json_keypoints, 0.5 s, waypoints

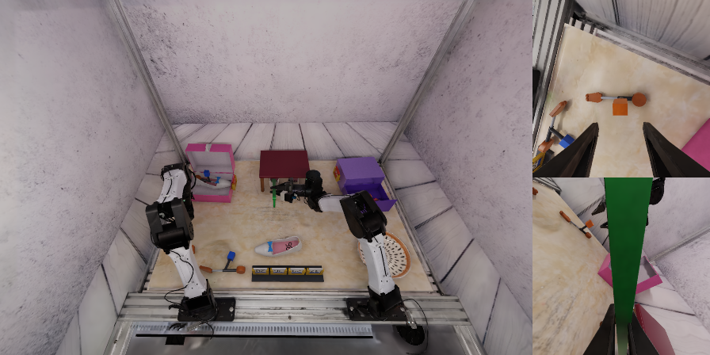R 446 56 141, 11 99 -6, 59 -1 81, 13. L 313 437 113, -28 21 -94, 89 43 -17, 56. Camera -139 71 902, 65 2 -76, 0 -100 -2
{"right": {"points": [432.7, -62.6, 148.9, 436.1, 56.7, 127.7, 455.5, 56.3, 154.7]}, "left": {"points": [345.7, 412.3, 225.9, 346.2, 453.5, 107.0, 279.1, 420.9, 119.5]}}

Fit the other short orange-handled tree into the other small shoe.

{"right": {"points": [408.8, -63.5, 145.4, 423.9, 55.8, 140.2, 436.3, 53.3, 155.7]}, "left": {"points": [340.7, 417.0, 201.5, 343.2, 458.8, 82.8, 275.4, 426.4, 94.3]}}
